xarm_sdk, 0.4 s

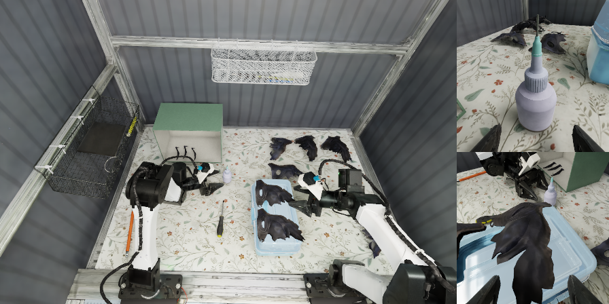R 251 -185 167, 36 80 -49, 90 -43 -5, 63. L 409 92 33, 32 -92 -20, -94 -33 0, 65. Camera -114 58 877, 62 -1 -78, -1 -100 1
right.set_servo_cartesian([251.4, -185.0, 166.8, -174.3, -60.7, 59.4])
right.set_gripper_position(591)
left.set_servo_cartesian([408.8, 92.4, 33.0, 179.8, -78.3, -70.6])
left.set_gripper_position(608)

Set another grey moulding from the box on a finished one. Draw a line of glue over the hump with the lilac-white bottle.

right.set_servo_cartesian([259.0, -176.0, 153.0, -173.1, -59.8, 57.0])
right.set_gripper_position(581)
left.set_servo_cartesian([419.6, 66.4, 30.3, 182.6, -78.5, -72.7])
left.set_gripper_position(609)
